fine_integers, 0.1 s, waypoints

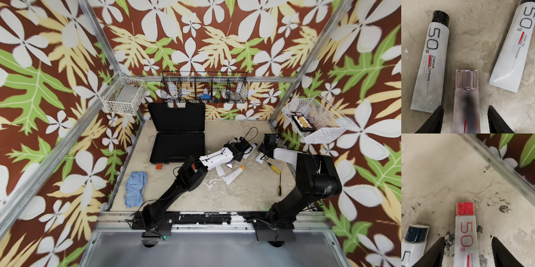R 410 -402 52, 52 -41 -75, -62 -79 0, 55. L 381 -176 45, 49 -28 -83, -52 -86 -2, 55. Camera -45 63 797, 63 0 -78, 0 -100 0
41022,-40204,5199,25877,-8887,9833,5532,38060,-17554,4484,27683,-7839,8666,5536

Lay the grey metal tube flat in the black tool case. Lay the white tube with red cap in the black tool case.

42021,-40805,1599,25936,-8871,9777,5558,38859,-18355,1684,27436,-7917,8677,5528
